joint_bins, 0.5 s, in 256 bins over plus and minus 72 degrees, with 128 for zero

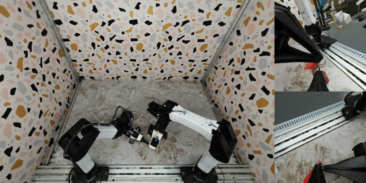R joints 45 96 78 -78 -39 -112, 119 -31 156, -50 38 -78, 45 88 13, 2. L joints -39 95 36 16 78 58, 132 -9 129, -49 -86 -14, -82 51 -27, 2. Camera -121 57 875, 64 -1 -76, 0 -100 2

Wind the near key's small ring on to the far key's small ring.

128 128 128 128 128 127 0 128 128 129 124 127 131 0
